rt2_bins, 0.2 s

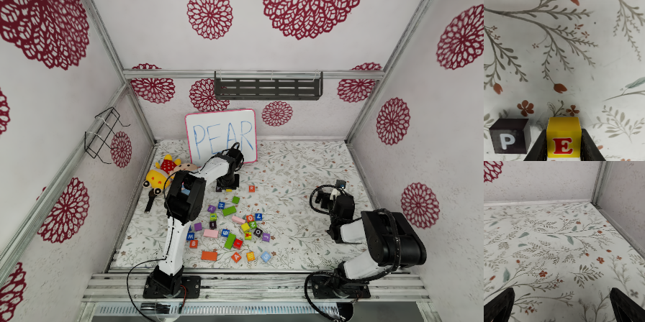R 360 -350 80, 92 -21 -32, -21 -98 4, 93. L 417 115 19, 15 1 -99, -1 -100 -1, 28. Camera -125 51 884, 64 0 -77, 0 -100 0

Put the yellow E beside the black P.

0 128 128 128 128 128 128 0 128 128 128 128 128 128 196
